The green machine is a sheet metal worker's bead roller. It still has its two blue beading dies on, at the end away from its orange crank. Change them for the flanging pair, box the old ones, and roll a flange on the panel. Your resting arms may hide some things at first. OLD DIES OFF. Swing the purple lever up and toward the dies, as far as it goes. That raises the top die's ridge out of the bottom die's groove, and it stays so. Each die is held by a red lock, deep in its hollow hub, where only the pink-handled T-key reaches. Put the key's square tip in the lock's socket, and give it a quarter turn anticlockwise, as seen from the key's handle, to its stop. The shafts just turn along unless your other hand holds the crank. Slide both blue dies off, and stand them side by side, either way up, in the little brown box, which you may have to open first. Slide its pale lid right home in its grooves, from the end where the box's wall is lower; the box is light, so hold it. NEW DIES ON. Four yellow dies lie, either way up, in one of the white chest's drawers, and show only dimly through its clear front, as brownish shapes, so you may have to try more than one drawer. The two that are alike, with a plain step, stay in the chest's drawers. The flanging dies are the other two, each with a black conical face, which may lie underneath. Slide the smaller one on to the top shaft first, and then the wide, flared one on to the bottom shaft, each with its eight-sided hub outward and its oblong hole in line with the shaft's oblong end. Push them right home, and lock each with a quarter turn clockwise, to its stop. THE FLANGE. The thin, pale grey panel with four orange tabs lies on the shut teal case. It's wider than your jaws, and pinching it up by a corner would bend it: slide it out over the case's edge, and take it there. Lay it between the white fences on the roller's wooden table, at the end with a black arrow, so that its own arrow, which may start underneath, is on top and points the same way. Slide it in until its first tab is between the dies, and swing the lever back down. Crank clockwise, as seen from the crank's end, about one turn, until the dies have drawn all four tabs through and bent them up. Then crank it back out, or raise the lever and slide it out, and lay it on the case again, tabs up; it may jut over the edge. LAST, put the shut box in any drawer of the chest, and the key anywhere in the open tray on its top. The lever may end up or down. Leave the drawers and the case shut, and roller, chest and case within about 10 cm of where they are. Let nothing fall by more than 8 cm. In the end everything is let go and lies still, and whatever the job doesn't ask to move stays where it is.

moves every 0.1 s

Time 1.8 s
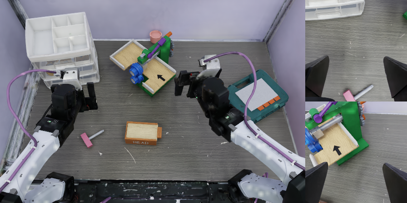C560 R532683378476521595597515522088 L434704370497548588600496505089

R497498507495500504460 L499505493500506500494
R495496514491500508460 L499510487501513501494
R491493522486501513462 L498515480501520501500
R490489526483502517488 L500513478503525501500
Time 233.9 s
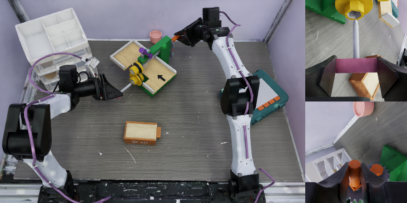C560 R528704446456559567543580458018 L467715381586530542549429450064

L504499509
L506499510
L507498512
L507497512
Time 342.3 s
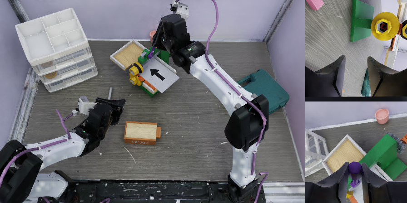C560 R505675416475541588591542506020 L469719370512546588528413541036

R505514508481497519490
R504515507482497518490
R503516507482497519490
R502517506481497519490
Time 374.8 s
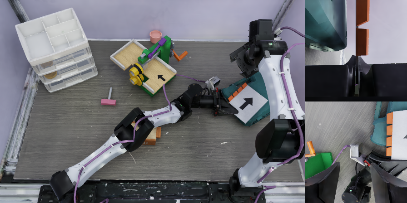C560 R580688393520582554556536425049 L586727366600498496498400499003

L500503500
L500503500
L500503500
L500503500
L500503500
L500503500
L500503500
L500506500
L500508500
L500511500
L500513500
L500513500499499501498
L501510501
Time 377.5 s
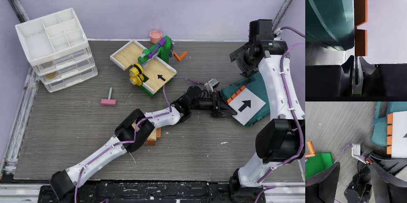C560 R580688393520582554556536425049 L586731366600499496499400500011

L500503500499500501522
L500502499500500501516
hold
hold
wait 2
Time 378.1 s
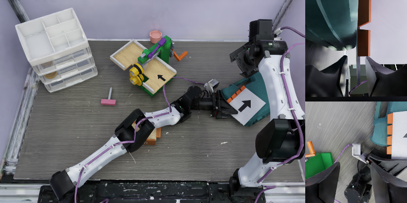C560 R580688393520582554556536425049 L586732366600500496500400500030

L500497500500500500519
L500494500500500500519
L500494500500500500513
L500494500
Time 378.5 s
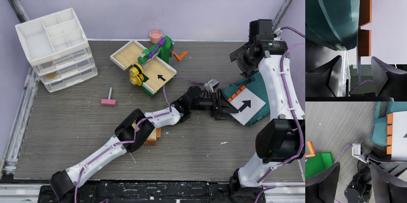C560 R580688393520582554556536425049 L586732366600500496500400500048

L500494500
L500494500
L500493500
L500493500
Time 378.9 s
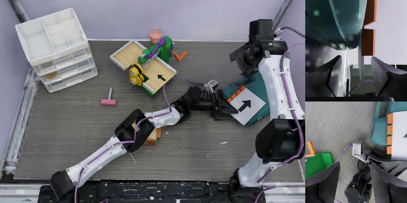C560 R580688393520582554556536425049 L585733366600501496501400501048

L500491500
L500490500
L501489501
L501489501
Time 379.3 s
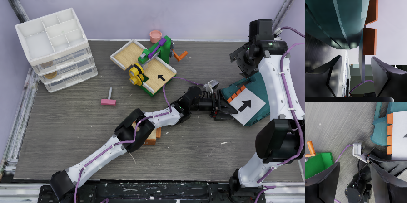C560 R580688393520582554556536425050 L585733366600501496501400501048

L501491501
L501492500
L501494500
L500495500
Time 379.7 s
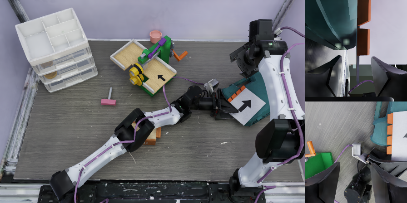C560 R580688393520582554556536425050 L585732366600500496500400501048

L500497501
L500498501
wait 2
L495498497498500502500
L490497494496500505500
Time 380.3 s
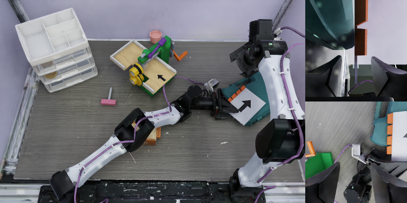C560 R580688393520582554556536425050 L585731365600501496502400502048

L486498491494500507500
L484496491495500507500
L481498489494499507500
L476504487493499508500
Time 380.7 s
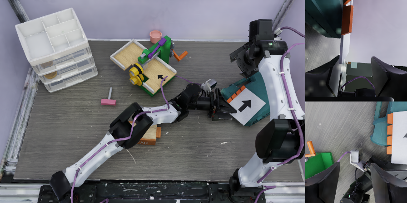C560 R580688393520582554556536425050 L581727362600508496508401507048

L470505485493498509500
L467501483493498509500
L465480485498493508500
L465461488502488507500
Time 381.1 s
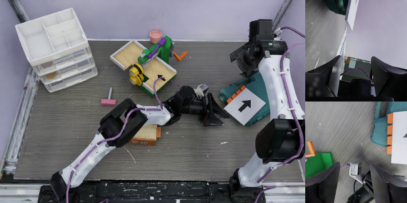C560 R580688393520582554556536425050 L571724356598518498518403514048

L460451491508483506500
L457450493511480507500
L456467501512479508500
L458487508511479510500
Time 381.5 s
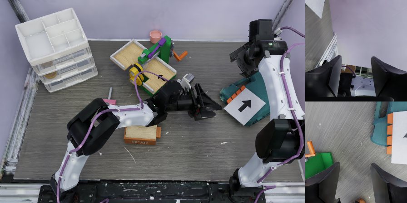C560 R580688393520582554556536425050 L557699354597516519516401504048

L463506518510481512500
L464520525509481514500
L464522530510482514500
L460520534510482513500
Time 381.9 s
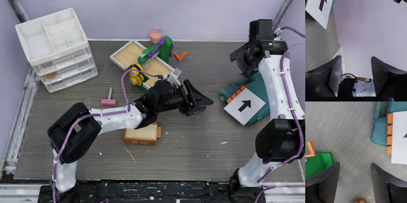C560 R580688393520582554556536425050 L548695358591519536523403494048

L458516535511482513500
L457513533511482513500
L457513530511483513500
L456515528510483514500
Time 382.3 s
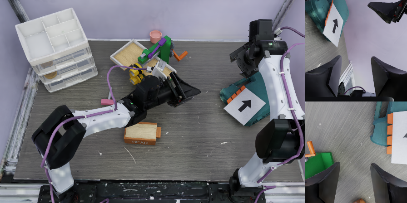C560 R580688393520582554556536425050 L536691367583518553531406485048

L454518527509483515500
L453520526508483515500
L452520524507483516500
L452521523507484516500
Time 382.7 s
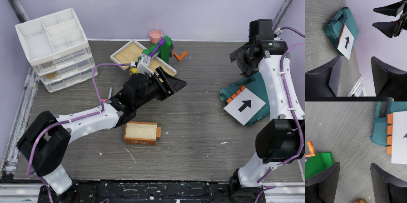C560 R580688393520582554556536425050 L523687373571518568541411480048

L451521521506484516500
L450522519506484516500
L450524517505483517500
L450523516505483517500
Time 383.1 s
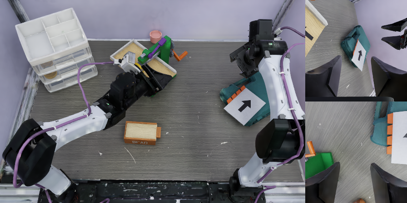C560 R580688393520582554556536425050 L510684378559516579553418478048

L449523515504483518500
L448524514503483518500
L447526512502483518500
L447527510501483518500
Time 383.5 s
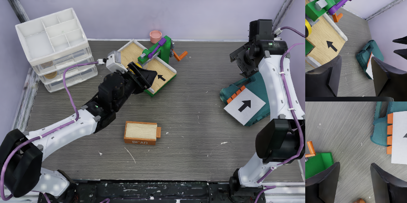C560 R580688393520582554556536425050 L496682381544514589565426480048

L447528508500484518500
L447528507500484519500
L447529505499483519500
L447529503499483519500
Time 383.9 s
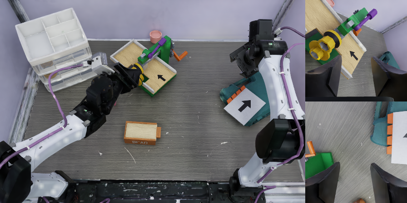C560 R580688393520582554556536425050 L481681382528513595575436486048

L447530501498483519500
L446530500497483519500
L447530499496483519500
L447531497495483519500
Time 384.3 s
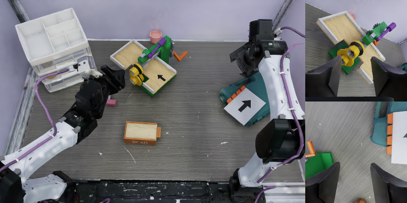C560 R580688393520582554556536425050 L466680381512511599584446496048

L448534498494483519500
L447536500493483520500
L449539507493483520500
L451542513493483520500
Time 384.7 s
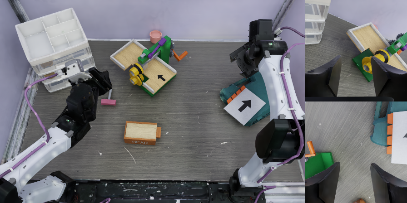C560 R580688393520582554556536425050 L451682380494510599590458510048

L456544519493485520500
L460543525494486519500
L462541526494487517500
L462539526495488516500
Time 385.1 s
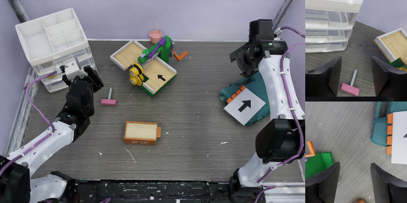C560 R580688393520582554556536425050 L439689387479511597593474524048

L461537523495488515500
L460537520495489515500
L459538517495489515500
L459538515495489514500
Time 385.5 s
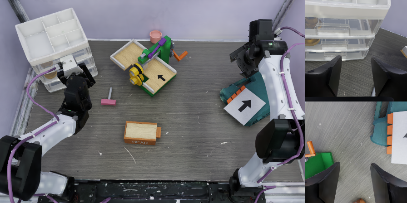C560 R580688393520582554556536425050 L428695393466509594593486535048

L470533509495492510500
L474530510495493508500
L476526510496495507500
L475528512495495507500
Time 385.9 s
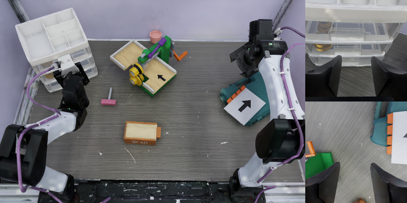C560 R580688393520582554556536425050 L420699396459508591591494541048

L481526510495496505500
L488520512496498503500
L492514514
L492513516
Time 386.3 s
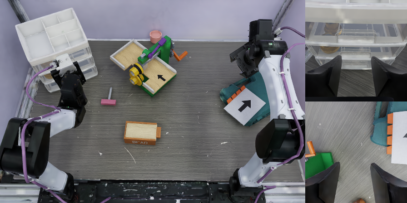C560 R580688393520582554556536425050 L416701399456507589590498545048

L493515515
L495517514497501501500
L496518514497501501500
L495518514497501500500
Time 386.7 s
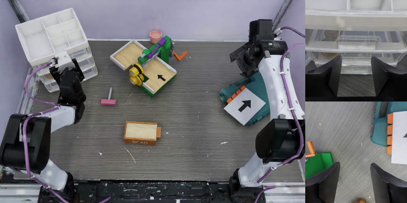C560 R580688393520582554556536425050 L414701402455507589589498545048

L495517513497501500500
L496517510497501500500
L498517507496501500500
L499519506496501500500
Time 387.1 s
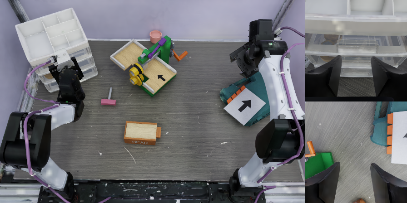C560 R580688393520582554556536425050 L413700403455506589589498545048

L499519505496501500500
L499519505496501500500
L499518504496501500500
L500510503
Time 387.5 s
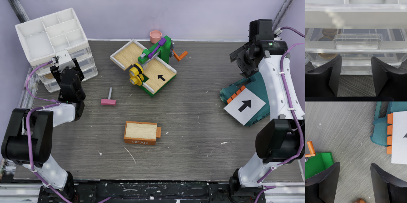C560 R580688393520582554556536425050 L413705404456510589590500544048

L500502501
L500498501
hold
hold
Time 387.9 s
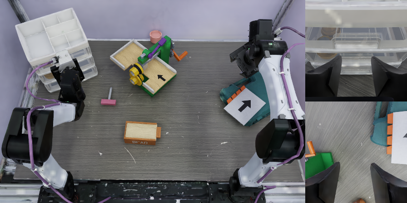C560 R580688393520582554556536425050 L413705404456510589590500544048

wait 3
L498501504
L496502509
L496503509
L496504509
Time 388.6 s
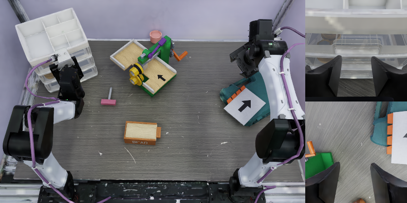C560 R580688393520582554556536425050 L412705407456509589589499545048

L498504508
L498502509
L498502509
L497503509
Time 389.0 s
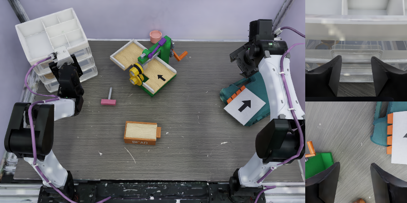C560 R580688393520582554556536425050 L411705409456509589589499545048

L497503508
L498504506
L500504503
L500503502
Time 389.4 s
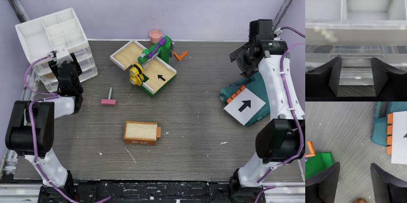C560 R580688393520582554556536425050 L410705411456509589590499544048

L500503501
L500503501
L500503501
L500502501
L500502500499500500516
L500502500500500500516
L500501499500500500511
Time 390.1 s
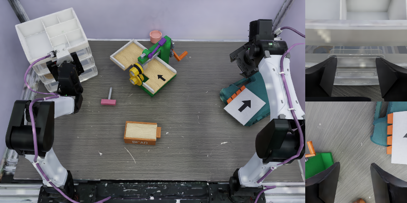C560 R580688393520582554556536425050 L410706412456509589590499544064

hold
hold
hold
L500500500500500500525
L500501499500500500525
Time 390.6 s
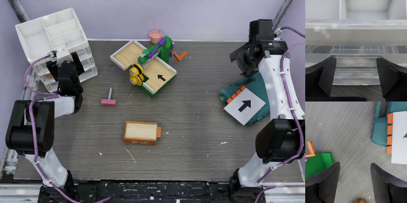C560 R580688393520582554556536425050 L410706412456509589590499544066

L500501499500500500521
L500500499500500500521
L500501499500500500521
L500501499500500500521
L500501499500500500521
L500501499500500500521
L500500499500500500521
L506501488500500500521
L512501476500500500521
L517501464500500500521
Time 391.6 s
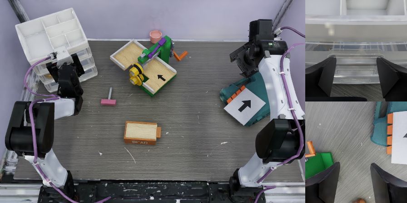C560 R580688393520582554556536425050 L411706409457508590590499543066

L519501458499499500521
L519501457499498500521
L519501458499498500521
L513501470499498500521
